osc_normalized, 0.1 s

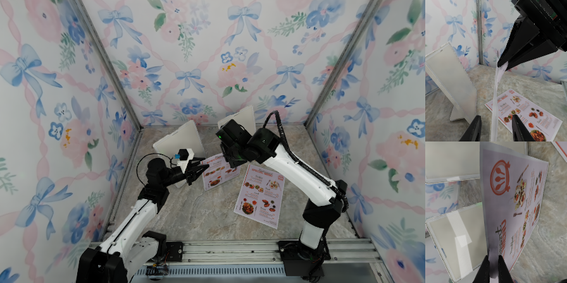R 294 13 316, 54 24 -81, -73 -34 -59, 8. L 266 106 284, 43 -90 -3, -90 -43 5, 33. Camera -116 64 885, 64 1 -77, -1 -100 -2

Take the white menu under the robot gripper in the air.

[0.000, 0.000, 0.000, 0.000, 0.000, 0.000, 1.00, 0.007, -0.014, -0.001, -0.002, -0.001, -0.012, 0.30]
